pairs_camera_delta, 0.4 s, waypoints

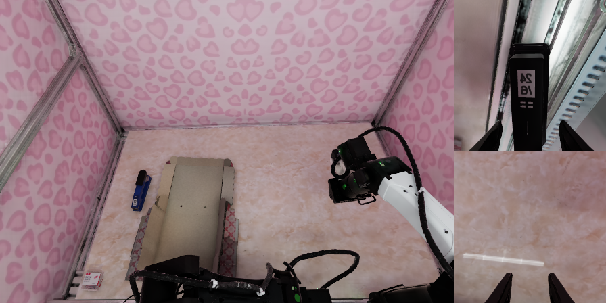R 337 128 819, 2 34 94, 99 -13 3, 35. L 128 448 731, 4 64 77, 30 73 -61, 58. Camera 897, -5 -63 -78

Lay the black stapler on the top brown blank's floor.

R: position x=+0 y=+0 z=+0 grip=+1 | L: position x=-6 y=+5 z=+7 rotation rx=-0.1 ry=-0.4 rz=+0.5 grip=-1
